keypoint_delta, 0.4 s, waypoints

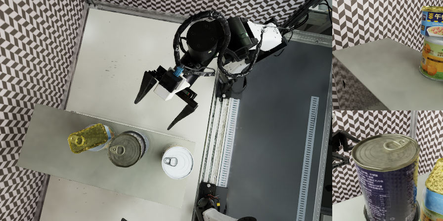R -29 483 44, -62 14 -77, -78 1 63, 89. L -153 593 -273, -61 1 79, 79 -1 61, 94. Camera 1038, -1 100 10, 100 1 0

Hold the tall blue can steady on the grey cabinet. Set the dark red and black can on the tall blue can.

R500500500503500497497500503 L500502500503499502496501497
